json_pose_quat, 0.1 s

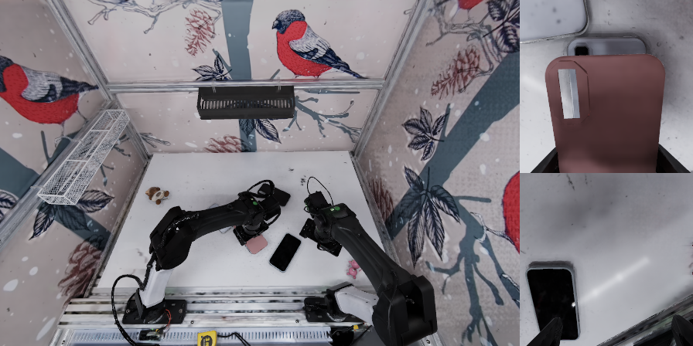R 193 -265 115, 13 -9 -99, -56 -83 0, 92. L 255 -14 52, 15 9 -98, 58 -81 1, 75. Camera -127 -60 883, 64 1 -76, -1 -100 -1
{"right": {"position": [0.193, -0.265, 0.115], "rotation": [0.022, 0.953, -0.293, 0.077], "gripper": 0.092}, "left": {"position": [0.255, -0.014, 0.052], "rotation": [0.022, -0.949, -0.304, -0.085], "gripper": 0.075}}

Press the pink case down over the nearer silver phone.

{"left": {"position": [0.268, -0.006, 0.038], "rotation": [0.017, -0.949, -0.303, -0.088], "gripper": 0.068}}
